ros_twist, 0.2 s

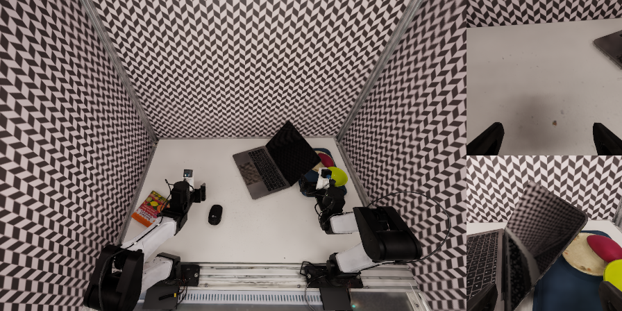R 376 -291 126, 98 5 -17, 4 -100 -4, 92. L 339 251 119, 87 -6 -49, -8 -100 -1, 84. Camera -105 48 874, 63 3 -78, 1 -100 -3

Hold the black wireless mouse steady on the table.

right_twist: {linear: {x: 0.000, y: 0.000, z: 0.000}, angular: {x: 0.00, y: 0.00, z: 0.00}}
right_gripper: {position: 0.092}
left_twist: {linear: {x: -0.080, y: -0.086, z: -0.026}, angular: {x: 0.08, y: 0.67, z: -0.10}}
left_gripper: {position: 0.084}
